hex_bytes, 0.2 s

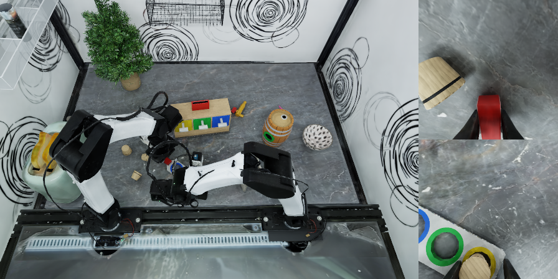R -32 854 330, 13 84 52, 98 -3 -19, 46. L -162 868 430, 0 100 -2, 63 1 78, 23. Camera 881, 1 86 51, 100 -1 0

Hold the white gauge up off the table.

85C82A6FF7E78087E58068007DF7E780880E7FFFFF
